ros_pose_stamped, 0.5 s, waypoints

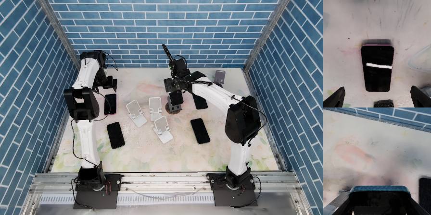R 464 -48 167, 63 19 -75, 29 -96 1, 71. L 474 329 94, 1 1 -100, 13 -99 0, 93. Camera -132 21 854, 54 -1 -84, -1 -100 0
right_pose: {position: {x: 0.4642, y: -0.0479, z: 0.1670}, orientation: {x: -0.926, y: -0.140, z: -0.348, w: 0.049}}
right_gripper: {position: 0.0712}
left_pose: {position: {x: 0.4737, y: 0.3287, z: 0.0939}, orientation: {x: -0.998, y: -0.065, z: -0.008, w: 0.002}}
left_gripper: {position: 0.0927}

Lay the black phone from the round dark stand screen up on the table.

right_pose: {position: {x: 0.3887, y: -0.2336, z: 0.1160}, orientation: {x: -0.984, y: -0.154, z: -0.093, w: 0.011}}
right_gripper: {position: 0.0465}
left_pose: {position: {x: 0.4738, y: 0.3287, z: 0.0942}, orientation: {x: -0.998, y: -0.065, z: -0.008, w: 0.002}}
left_gripper: {position: 0.0930}
